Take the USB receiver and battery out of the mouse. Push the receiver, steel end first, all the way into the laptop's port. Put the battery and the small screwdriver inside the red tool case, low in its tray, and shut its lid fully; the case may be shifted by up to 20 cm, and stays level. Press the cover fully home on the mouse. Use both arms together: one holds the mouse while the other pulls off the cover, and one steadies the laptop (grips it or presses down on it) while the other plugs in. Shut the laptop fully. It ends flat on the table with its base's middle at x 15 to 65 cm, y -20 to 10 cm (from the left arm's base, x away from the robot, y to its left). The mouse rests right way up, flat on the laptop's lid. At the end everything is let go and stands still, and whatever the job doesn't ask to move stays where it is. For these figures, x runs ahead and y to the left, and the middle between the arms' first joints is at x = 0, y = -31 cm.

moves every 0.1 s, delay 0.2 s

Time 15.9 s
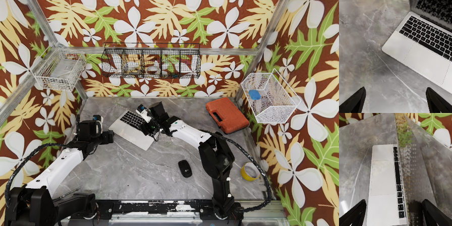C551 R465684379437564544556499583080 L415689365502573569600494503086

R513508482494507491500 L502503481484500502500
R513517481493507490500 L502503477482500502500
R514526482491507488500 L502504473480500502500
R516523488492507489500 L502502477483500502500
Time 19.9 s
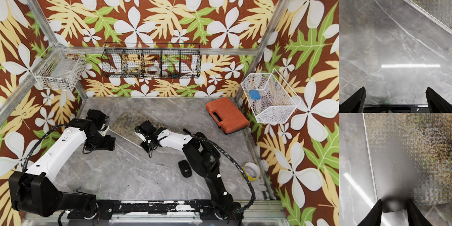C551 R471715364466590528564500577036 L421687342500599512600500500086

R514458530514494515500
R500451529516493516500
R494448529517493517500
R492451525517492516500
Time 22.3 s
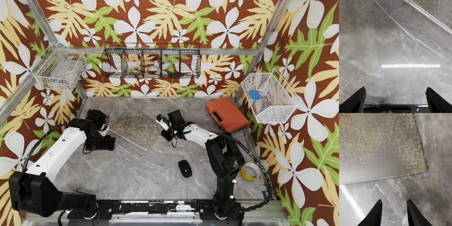C551 R493704378452579539562500578036 L421687342500599512600500500086

R499500502
hold
R500503500
R501504499
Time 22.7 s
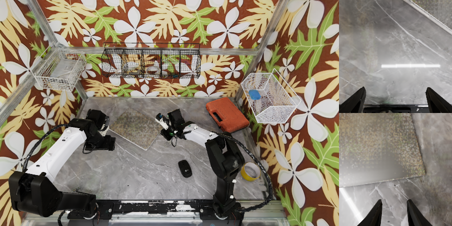C551 R493703380451577540562499578036 L421687342500599512600500500086

R501505499
R501505498
R501504499
R501504499
R501504499
R501504499
R501504499
R501503499
R501502499
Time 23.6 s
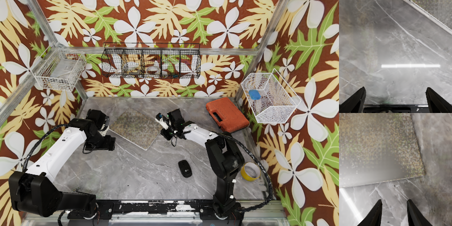C551 R492703380451577540562499578036 L421687342500599512600500500086

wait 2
R513499503499502499500 L515502498499498499500
R525496507498504498500 L530504496499497498500
R535493509497506498500 L542505494499496497500
R529491508498505499500 L530504496499494498500
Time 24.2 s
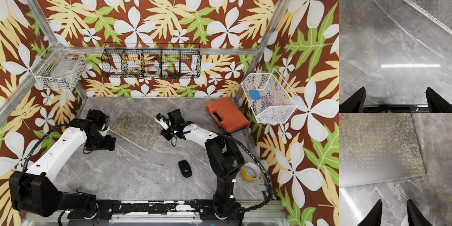C551 R493703380452578540562499578036 L423688342501599512600499500086

R528486508499504499500 L529503497500492498500
R527480508500503500500 L533503499500491497500
R533477510500504500500 L542503499501491497500
R527478508501503501500 L532501501502492497500
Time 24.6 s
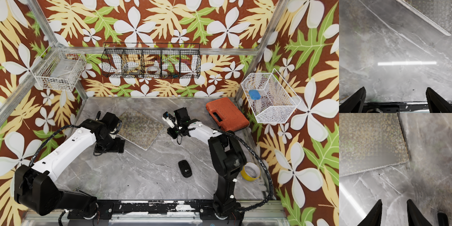C551 R503705383457582539568501573036 L434690339502600509600498500086

R527478508501503500500 L532499503502490496500
R527478507501503500500 L536497504503490496500
R532477509501504500500 L544499502502491496500
R526479507501503500500 L534499502502493497500
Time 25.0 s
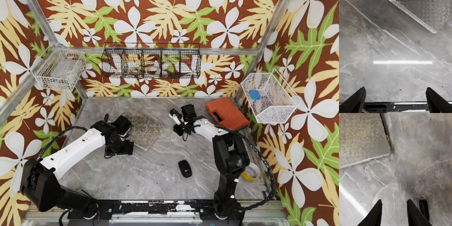C551 R513703386461583539572501569036 L445692338503600507600496504086

R527480506501503500500 L533499502502491496500
R528481506501503500500 L536498502502491496500
R534482508501504500500 L545499501501491495500
R527483507501503500500 L535499501501493496500
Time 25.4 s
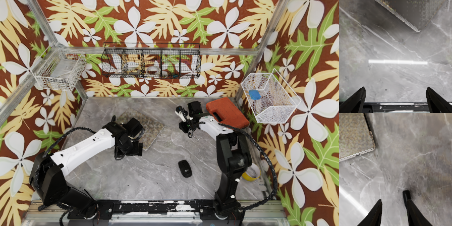C551 R522702389464584540576501565036 L456693337505600507600495508086

R526484507501503499500 L534499501501492496500
R527487507500503499500 L536499501501491496500
R533490508499504498500 L545499500501492496500
R528493506499503499500 L535500499501493496500
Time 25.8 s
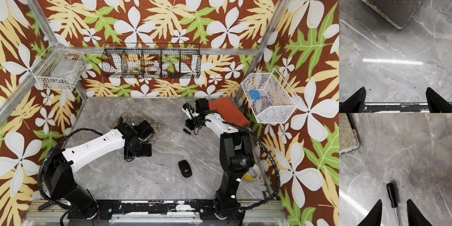C551 R531699393468585542580500561036 L467694336507600507599493512086

R528499505498503498500 L534500499500493496500
R529504505497503498500 L536500499500492496500
R535505507497505498500 L545500499500492496500
R529502506498504498500 L535501497500494497500
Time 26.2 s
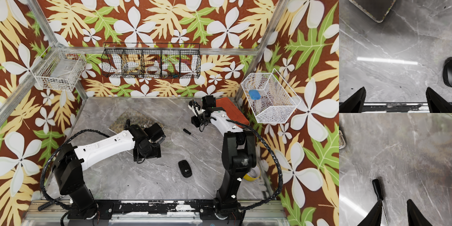C551 R540697396471585543583499556036 L479695335509599507598490515086

R529501506498504498500 L534501497500493497500
R530501507498504497500 L536500498500492496500
R536502509497505497500 L545500498500492496500
R530503505497504497500 L534501497499494497500
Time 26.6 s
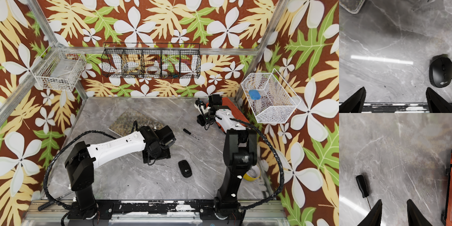C551 R550698399475587543586499552036 L490697334511599507597488519086

R531503505497504497500 L533502496499494497500
R531503505497504496500 L534502496499493497500
R534503508497505496500 L540502496499493497500
R531503505497505497500 L532503494499495498500
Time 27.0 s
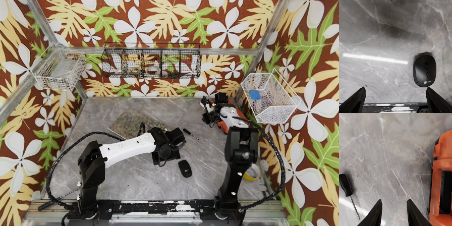C551 R559699402479588543588498547036 L502698333514599507596485523086

R527504502497504497500 L525503494498495500500
R522503501497503498500 L519502496498494500500
R520502502497503498500 L520501497499495500500
R520502502498503498500 L517502495498496500500
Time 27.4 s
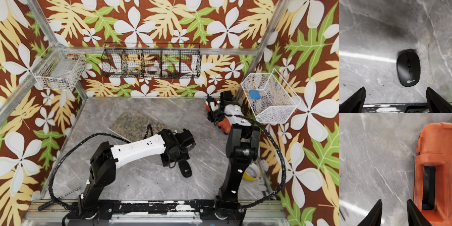C551 R568700405484589543590496542036 L513699332516598507595482526086

R517502500498502498500 L513503495498496501500
R514502499498502498500 L510502496498497501500
R513502500498501498500 L508502496499497501500
R513501500 L508502496499497501500
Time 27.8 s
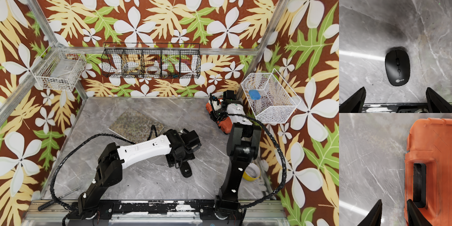C551 R572700406486589542592495540036 L519699332518598507594481529086

R513502500498502498500 L509502496
R513502499498502499500 L509502496
R510501498 L506503497
R508501498 L502502497
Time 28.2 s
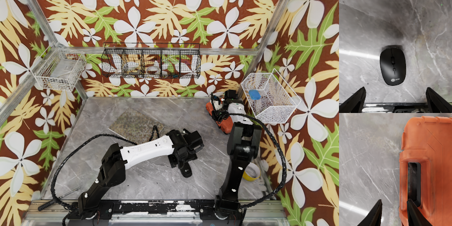C551 R575700407487590542592495539036 L522699332518598507593481530086

R506501498 L500502498
R505501498 L500501498
R505501498
R505501497
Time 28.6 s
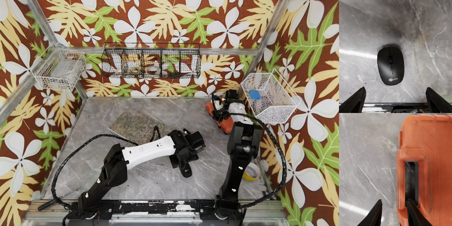C551 R576700407488590542592495538036 L523700331518598507593481530086

R504501498
R502501498
R501500499
hold
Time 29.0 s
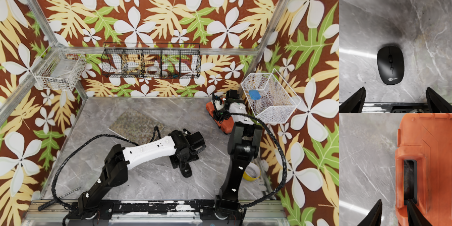C551 R577701407488590541592495538036 L523700331517598506593482531086

hold
hold
R501506507500497499500 L501511501499498502495
R503511513500493499500 L501522501497497506495
R503516515500491499500 L501529501496496508500
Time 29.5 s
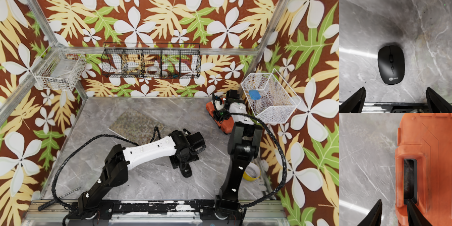C551 R577701407488591541592495538036 L523700331517598506593482532085

R501519512499490500500 L499531500496497509500
R497517508499489502500 L496525498496497508500
R494514508500489502500 L496517499497498506500
R493512507501489502500 L497512499498499504500
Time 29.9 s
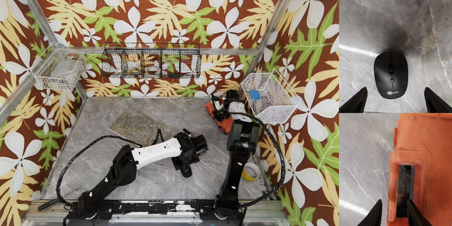C551 R579706411488591539589493545036 L524709331509600503593490535081

R492511506501489502500 L497511499498500504500
R493507504501492502500 L497508499499500503500
R493506504502491501500 L497509499499500503500
R493505503502491500500 L496509498498500504500
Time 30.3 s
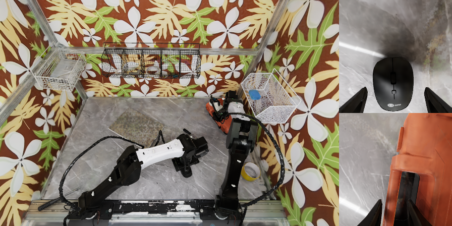C551 R578711413484591537585493553036 L524714331506600501593494536081

R493506504502491500500 L497509499498500504500
R494507505503490499500 L497511499498500504500
R494508505503490498500 L495511498498500504500
R495509506503489497500 L495510498498500504500
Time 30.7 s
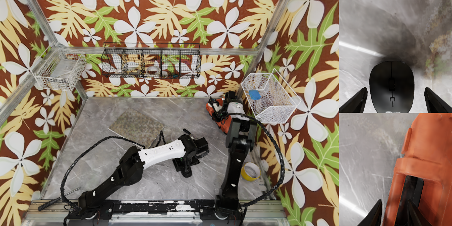C551 R577712414482591537580492559036 L525716331504600500593496536081

R496509505503492498500 L496507498499500503500
R497507505502494499500 L497504498
R499505505502497499500 L496502498
R499505505 L496501498
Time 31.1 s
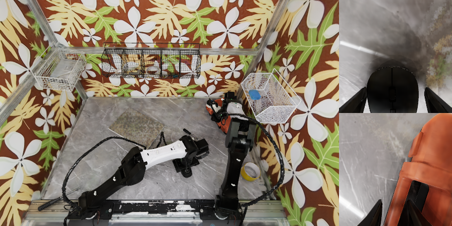C551 R576713414480591536575490565036 L524719331501600499593499536081

R499505504 L496501499
R499504504 L496501499
R500504504 L496501499
R500504503 L497501499
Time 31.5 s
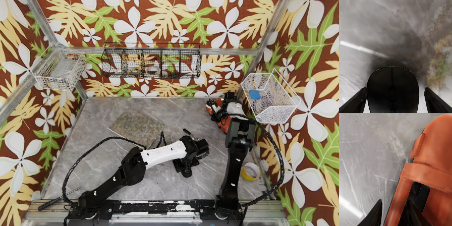C551 R576713414480591536574490567036 L524719331501600499593499536081

R501504502 L497501499
R501503500 L498501500
R501502499 L498501500
R501502498
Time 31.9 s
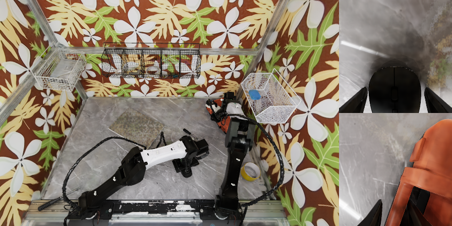C551 R576714416480590538573488567036 L524719331500600499593500536081

R500502498
R500502498
R500502498
R500502498
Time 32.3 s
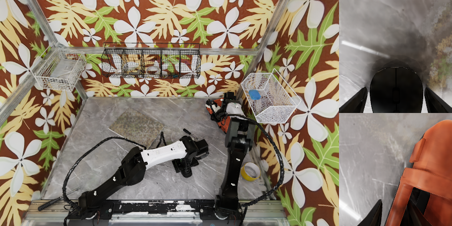C551 R576714416480590538573488567036 L523719331500600499593501536081

R500502498
R500502498
R500501498
R501501498
R501501498
R500501498
R500501498
R500501498
R500501498
R500501498 L500500500500500500460
R500501498 L501500500500500500460
R500501498 L501500500500500500468
R500501498 L500500500500500500474
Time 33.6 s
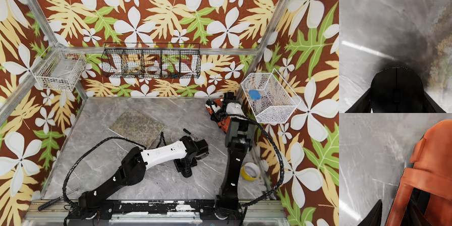C551 R576714416480590538573488567036 L523719331500600499593501536059

R500501498 L500499500500500500474
R500501498 L501500500500500500474
R500501498
hold
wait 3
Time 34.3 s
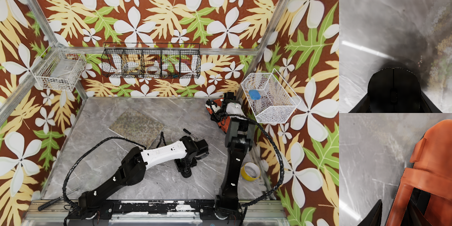C551 R576714416480590538573488567036 L523719331499600499593501536056

hold
hold
hold
hold
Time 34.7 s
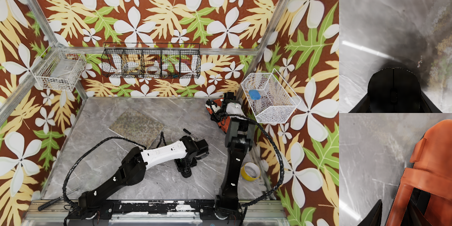C551 R576714416480590538573488567036 L523719331499600499593501536056

R500500498499500500495
R500501498499500500495
R500501498499500501495
R499501497499500501495
R498500497499500501495
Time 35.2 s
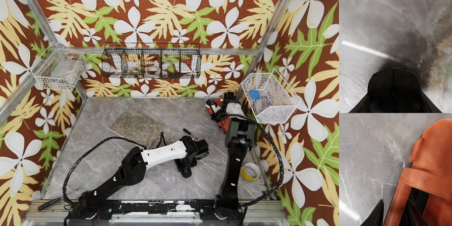C551 R576714416481590539573487567031 L523719331499600499593501536056

R498500497499499501495
R498500497499498501508
R498500497
R498500497
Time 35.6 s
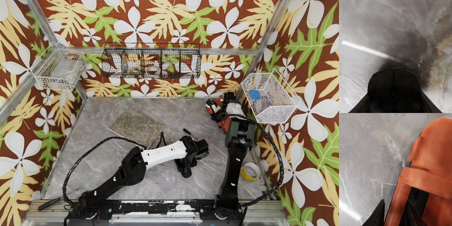C551 R576714416481590538575488565029 L523719331499600499593501536056

R498500498
R498500498
R498500499
R498500499
R498500500
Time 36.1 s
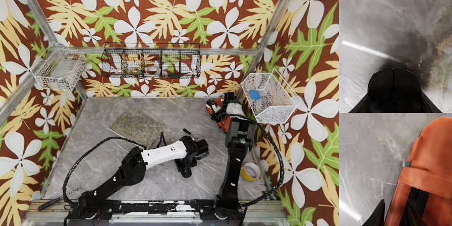C551 R577714416481590538574488566029 L523719331499600499593501537056

R498500500
hold
R498499500
R498496500 L500485500501500496490
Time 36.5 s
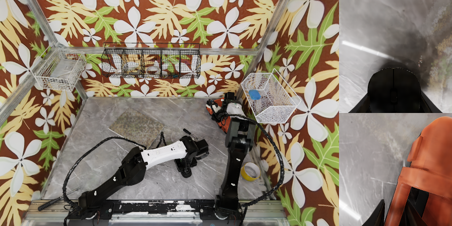C551 R577714416480590538574488566029 L523719331499600499593501537056

R499492500 L501471500503500492490
R499489501500499499500 L496461501504499489490
R499485502 L494451502506498487490
R500481505502499499500 L490450506507496485490
R501478507503500499500 L486455509507494484490
R501475510505500499500 L479465510507493486490
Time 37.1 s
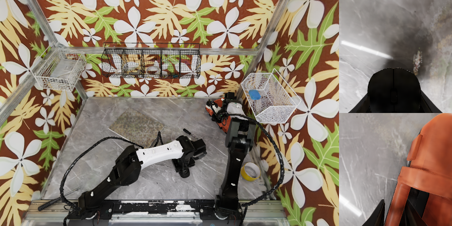C551 R576714413480592534572490569028 L520714329503600500593497537056

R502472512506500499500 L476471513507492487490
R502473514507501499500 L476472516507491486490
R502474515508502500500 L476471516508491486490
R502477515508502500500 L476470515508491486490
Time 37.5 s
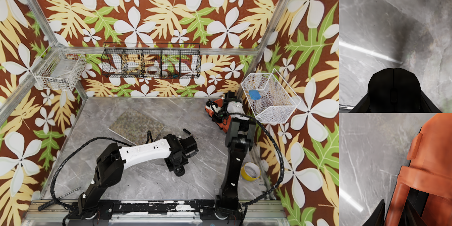C551 R576713412479593531570492571028 L512706329511599505590488542056

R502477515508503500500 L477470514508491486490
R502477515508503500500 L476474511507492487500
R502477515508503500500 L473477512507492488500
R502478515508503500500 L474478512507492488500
